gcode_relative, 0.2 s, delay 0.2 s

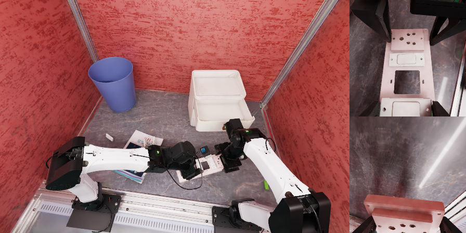R 197 -228 132, 4 17 -99, -93 -36 -9, 69. L 164 -123 153, 27 -68 -68, -93 -37 0, 56. Camera -114 -32 821, 62 4 -78, 10 -99 2

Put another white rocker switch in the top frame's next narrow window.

T1 G91 G1 X0.0 Y0.0 Z0.0 A0.0 B0.0 C0.0 S54.4
T2 G91 G1 X0.2 Y-0.5 Z-2.8 A0.0 B0.0 C0.0 S15.3
